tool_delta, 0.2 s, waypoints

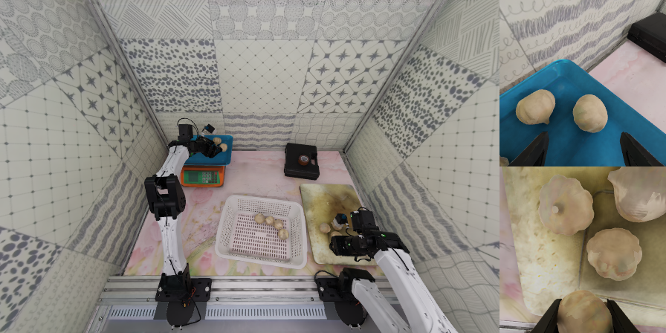R 360 736 179, -8 98 18, 100 9 0, 43. L -178 630 654, 61 53 58, 69 -1 -72, 71. Camera 799, 0 77 63, 100 0 0

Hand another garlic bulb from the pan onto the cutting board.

R501503521500502499497 L492504546495503501499
